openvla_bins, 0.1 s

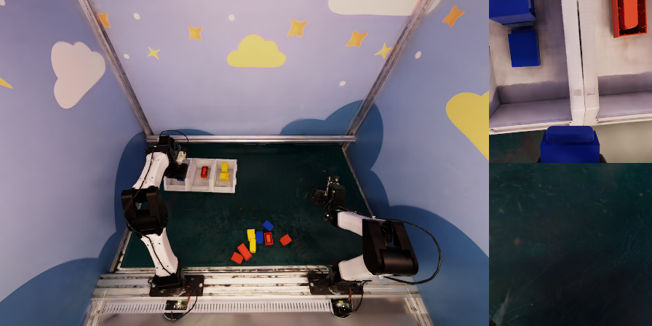R 393 151 964, 20 -21 96, 97 21 -15, 97. L -304 63 944, 3 41 91, 99 10 -8, 31. Camera 908, 0 -63 -78

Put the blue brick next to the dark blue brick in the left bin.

128 128 128 128 128 128 254 122 124 137 128 126 126 0
